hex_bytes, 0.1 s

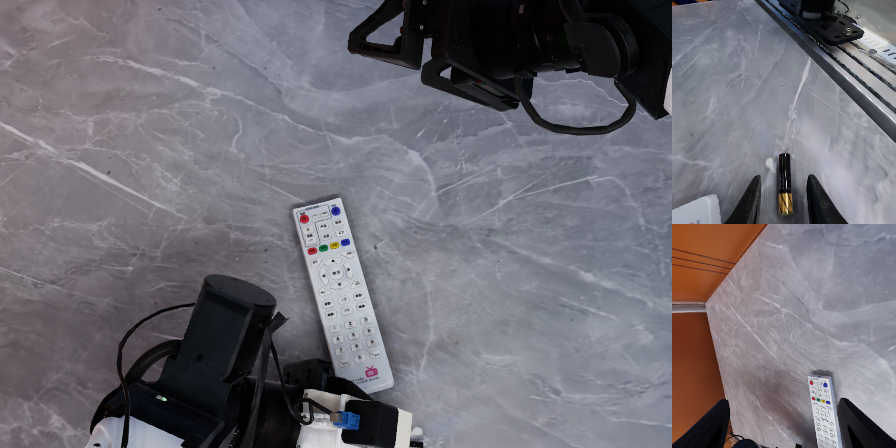R 50 585 334, -69 69 21, 71 70 2, 75. L 38 740 56, 86 49 -11, -12 0 -99, 34. Camera 768, 0 95 32, 100 0 0

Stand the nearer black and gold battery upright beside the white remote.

8008008008008008002F38008008007FF80880DA27
